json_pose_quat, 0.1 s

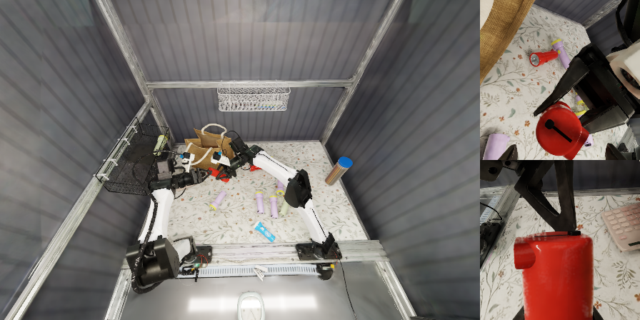R 321 175 202, -27 82 -50, 96 19 -21, 35. L 302 224 247, 53 -75 -40, -35 -62 70, 60. Camera -133 62 875, 63 0 -77, -2 -100 -1
{"right": {"position": [0.321, 0.175, 0.202], "rotation": [0.436, -0.590, -0.635, -0.243], "gripper": 0.035}, "left": {"position": [0.302, 0.224, 0.247], "rotation": [0.433, 0.836, -0.038, 0.335], "gripper": 0.060}}

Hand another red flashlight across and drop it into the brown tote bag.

{"right": {"position": [0.321, 0.176, 0.204], "rotation": [0.433, -0.591, -0.635, -0.244], "gripper": 0.019}, "left": {"position": [0.327, 0.206, 0.245], "rotation": [0.420, 0.833, -0.020, 0.360], "gripper": 0.061}}
